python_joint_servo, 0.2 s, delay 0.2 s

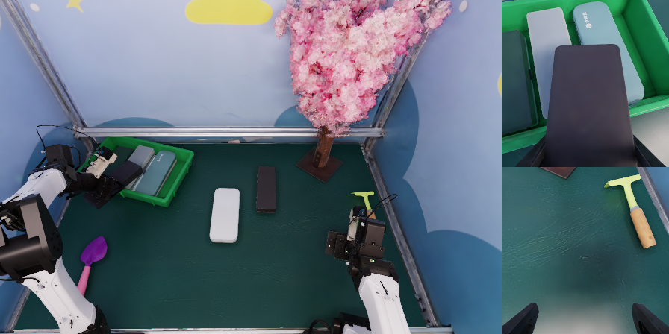R joints -11 49 26 -24 0 -2, 253 -357 101, 65 -14 -75, -20 -98 0, 92. L joints 20 111 82 -34 32 42, 456 378 113, 55 -36 -75, -50 -86 5, 68. Camera -132 -54 891, 65 -2 -76, -1 -100 2
right.servo_j([-0.190, 0.856, 0.450, -0.420, -0.006, -0.027])
right.gripper.move(0.092)
left.servo_j([0.353, 1.929, 1.432, -0.590, 0.551, 0.727])
left.gripper.move(0.068)

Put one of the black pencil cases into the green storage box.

left.servo_j([0.382, 2.149, 1.757, -0.572, 0.508, 0.589])
left.gripper.move(0.056)
